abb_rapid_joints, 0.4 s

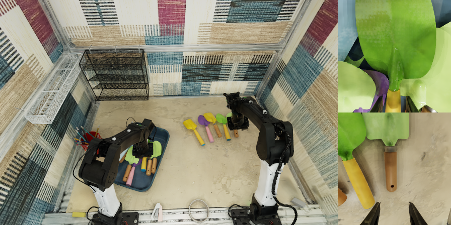R joints 5 118 98 -65 18 10, 416 -323 77, 7 -30 -95, -12 -95 29, 42. L joints -21 103 66 -52 0 -22, 291 193 25, -1 1 -100, 2 -100 -1, 33. Camera -116 64 876, 64 -1 -77, -3 -100 -1
T_ROB_R: MoveAbsJ [4.8,118.1,97.5,-65.2,17.8,10.1], vmax, fine, tool0;
T_ROB_R: g_MoveTo 41.6;
T_ROB_L: MoveAbsJ [-21.5,103.0,65.8,-52.5,-0.3,-22.1], vmax, fine, tool0;
T_ROB_L: g_MoveTo 33.1;

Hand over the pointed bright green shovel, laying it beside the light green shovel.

T_ROB_R: MoveAbsJ [4.8,115.1,100.2,-69.7,11.5,9.6], vmax, fine, tool0;
T_ROB_R: g_MoveTo 42.4;
T_ROB_L: MoveAbsJ [-21.5,103.5,66.3,-53.2,-0.6,-22.2], vmax, fine, tool0;
T_ROB_L: g_MoveTo 0.0;
